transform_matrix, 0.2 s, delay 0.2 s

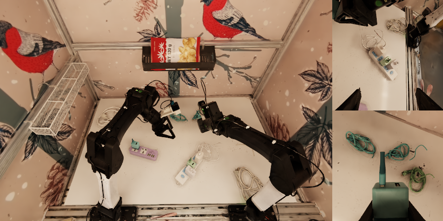R 403 -134 160, 64 7 -77, 29 -94 16, 41. L 291 46 247, -26 -70 -66, -89 -9 45, 76. Camera -119 68 882, 64 0 -77, -1 -100 -1
right matrix: 0.711 0.291 0.640 0.403 0.327 -0.943 0.066 -0.134 0.623 0.162 -0.766 0.160; gripper: 0.041
left matrix: 0.371 -0.891 -0.262 0.291 -0.704 -0.086 -0.705 0.046 0.605 0.446 -0.659 0.247; gripper: 0.076

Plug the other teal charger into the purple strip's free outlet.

right matrix: 0.191 0.308 0.932 0.361 0.558 -0.815 0.155 -0.132 0.807 0.491 -0.328 0.274; gripper: 0.000
left matrix: 0.386 -0.882 -0.271 0.294 -0.704 -0.092 -0.704 0.049 0.596 0.463 -0.657 0.246; gripper: 0.075
